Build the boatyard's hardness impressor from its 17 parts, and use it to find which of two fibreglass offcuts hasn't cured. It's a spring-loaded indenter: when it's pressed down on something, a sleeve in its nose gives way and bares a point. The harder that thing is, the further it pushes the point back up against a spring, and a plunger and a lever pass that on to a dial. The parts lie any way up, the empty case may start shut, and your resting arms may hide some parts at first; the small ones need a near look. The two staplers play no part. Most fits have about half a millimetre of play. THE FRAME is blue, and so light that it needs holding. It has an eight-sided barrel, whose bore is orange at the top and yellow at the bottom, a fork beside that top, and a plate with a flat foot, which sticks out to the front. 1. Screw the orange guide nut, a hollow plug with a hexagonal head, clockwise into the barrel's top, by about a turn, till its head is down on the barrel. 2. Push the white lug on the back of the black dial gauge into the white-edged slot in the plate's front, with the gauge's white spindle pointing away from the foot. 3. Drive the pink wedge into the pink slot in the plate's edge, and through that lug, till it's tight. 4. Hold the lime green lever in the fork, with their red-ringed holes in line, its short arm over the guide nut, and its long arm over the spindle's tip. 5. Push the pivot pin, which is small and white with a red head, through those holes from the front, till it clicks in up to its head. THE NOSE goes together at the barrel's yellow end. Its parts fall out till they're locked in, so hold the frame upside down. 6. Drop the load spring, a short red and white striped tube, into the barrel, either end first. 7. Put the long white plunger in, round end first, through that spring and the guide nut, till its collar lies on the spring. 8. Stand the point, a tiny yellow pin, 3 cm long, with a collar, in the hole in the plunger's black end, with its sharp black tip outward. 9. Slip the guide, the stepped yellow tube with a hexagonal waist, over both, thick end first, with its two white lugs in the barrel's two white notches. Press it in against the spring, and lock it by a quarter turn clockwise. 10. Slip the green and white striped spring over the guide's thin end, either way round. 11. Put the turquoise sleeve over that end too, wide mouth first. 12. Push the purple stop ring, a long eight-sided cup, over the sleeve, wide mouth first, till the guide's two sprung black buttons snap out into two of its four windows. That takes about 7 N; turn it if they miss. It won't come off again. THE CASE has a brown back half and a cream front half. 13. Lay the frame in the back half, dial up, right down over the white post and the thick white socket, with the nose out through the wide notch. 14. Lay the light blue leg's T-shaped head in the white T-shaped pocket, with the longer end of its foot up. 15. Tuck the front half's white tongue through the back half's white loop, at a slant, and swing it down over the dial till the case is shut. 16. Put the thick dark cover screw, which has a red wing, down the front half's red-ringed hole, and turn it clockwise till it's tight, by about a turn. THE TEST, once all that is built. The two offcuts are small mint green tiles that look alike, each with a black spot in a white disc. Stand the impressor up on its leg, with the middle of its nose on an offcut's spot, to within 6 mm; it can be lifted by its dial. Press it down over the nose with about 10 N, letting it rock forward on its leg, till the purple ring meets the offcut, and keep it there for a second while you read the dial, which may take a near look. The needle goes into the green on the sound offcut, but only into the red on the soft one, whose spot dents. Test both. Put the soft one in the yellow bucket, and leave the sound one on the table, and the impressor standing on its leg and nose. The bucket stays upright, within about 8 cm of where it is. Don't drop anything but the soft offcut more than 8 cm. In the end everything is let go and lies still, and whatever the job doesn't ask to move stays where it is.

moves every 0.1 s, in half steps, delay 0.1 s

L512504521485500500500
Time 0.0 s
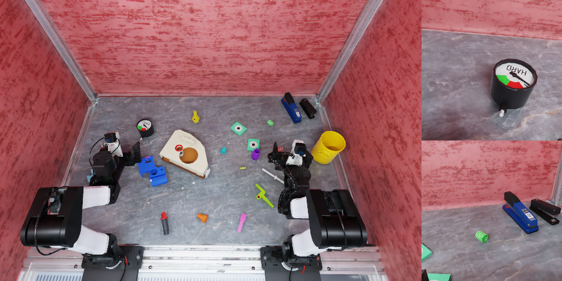C560 R577699362511509599599504489095 L418708368502532595600491501096

L524508541471500502500
L530508560459498503500
L532520562449498504500
L528544546440494507495
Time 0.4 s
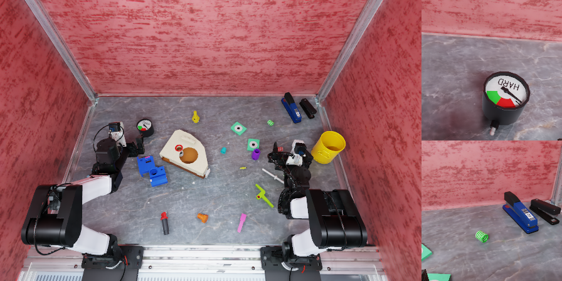C560 R577699362511509599599504489095 L422704377503538592600492500096

L523558529436494510495
L515558508445494510500
L504556501457494508500
L498552499467494507500
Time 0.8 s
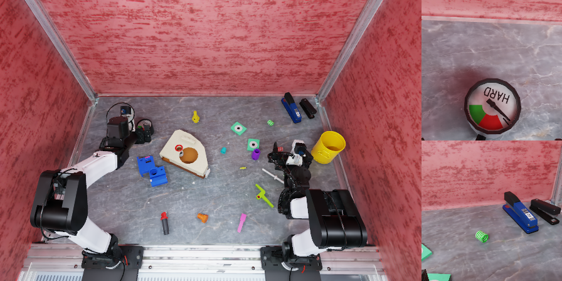C560 R577699362511509599599504489095 L427706386502557582600495501092

L499546502474494505500
L500532508481496505500
L503520510487498504500
L502512514490498503500
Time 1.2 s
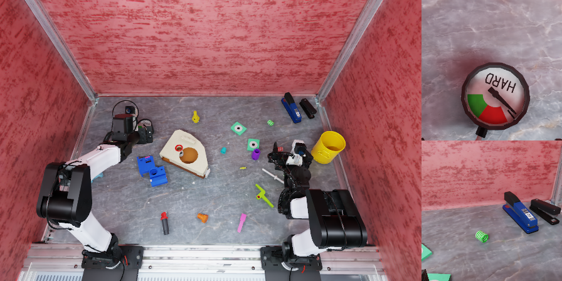C560 R577699362511509599599504489095 L428713387499566575600498503092

L502514514490498503500
L504514513490498503500
L503512510490498503500
L501510504492498502500
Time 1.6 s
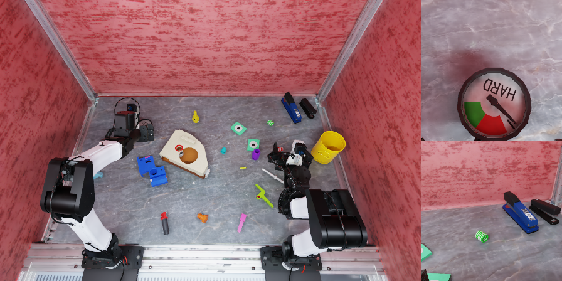C560 R577699362511509599599504489095 L428714389499568573600499503092

L500506500494498502500
L499506498
L500506500
L500506500
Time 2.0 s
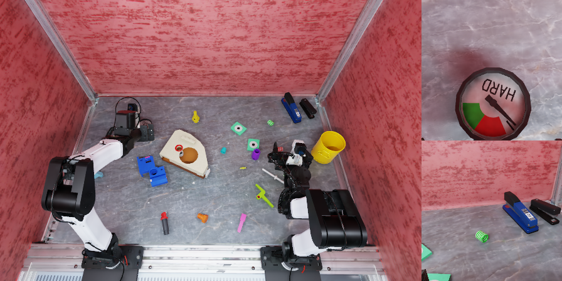C560 R577699362511509599599504489095 L428714389499569572600499503092

L500504500
hold
hold
hold
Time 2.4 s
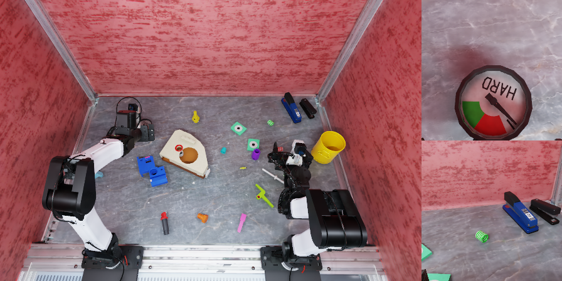C560 R577699362511509599599504489095 L428715389498571571600500504092

hold
L499514517
L496524530
L495526533
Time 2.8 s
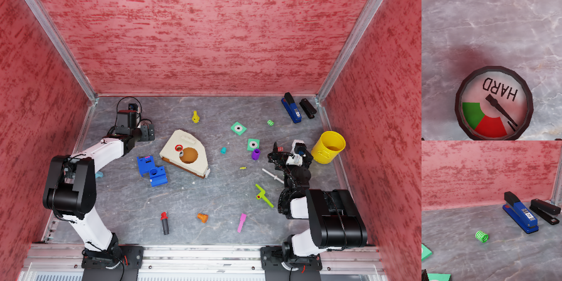C560 R577699362511509599599504489095 L428716390497571570600500504092

L496520530
L498508528506502500500
L498502530508502500500
L498502528508502500500
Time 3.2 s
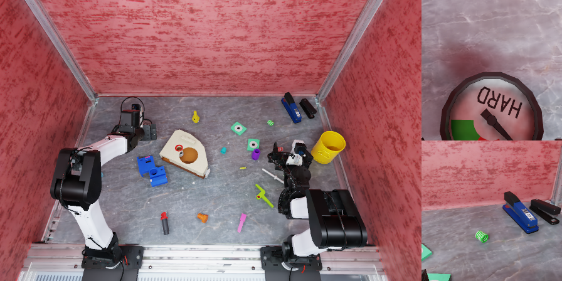C560 R577699362511509599599504489095 L428721394497573569600500504092

L498502521506502500500
L497502520506502500500
L495502520506502500500
L496504522
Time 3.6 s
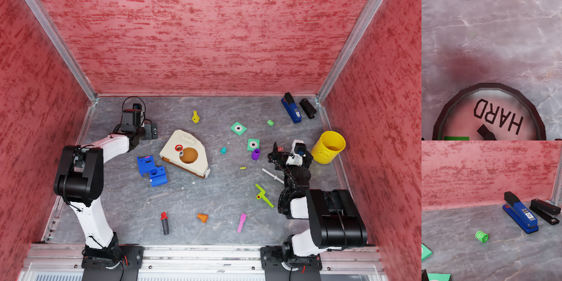C560 R577699362511509599599504489095 L429723396497572569600500504092

L495502520
L494498514
L495492510
L494492508
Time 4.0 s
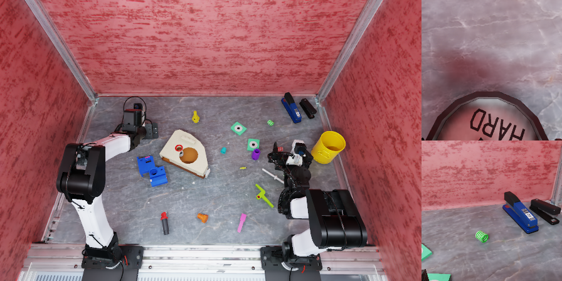C560 R577699362511509599599504489095 L429725398497572570600500504092

L494492508
L494492508
L495494505
L497496505
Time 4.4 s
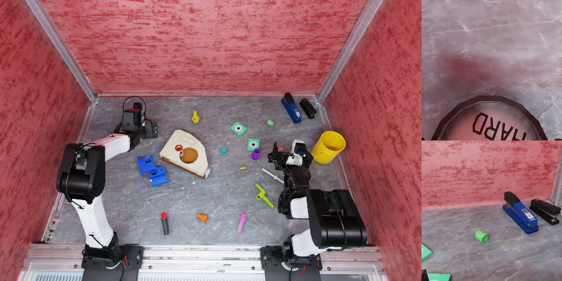C560 R577699362511509599599504489095 L428724398497571571600500504092

hold
hold
hold
hold
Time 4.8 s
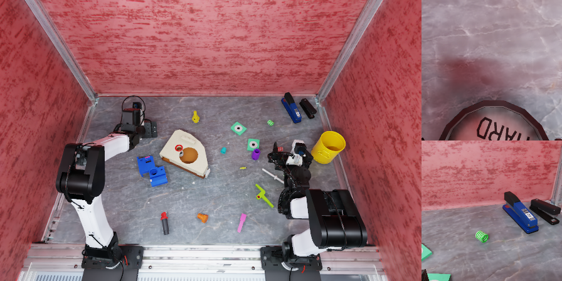C560 R577699362511509599599504489095 L428723399497570571600500503092

hold
L499502498500498500460
L499502498500498500460
L499502498500500500460
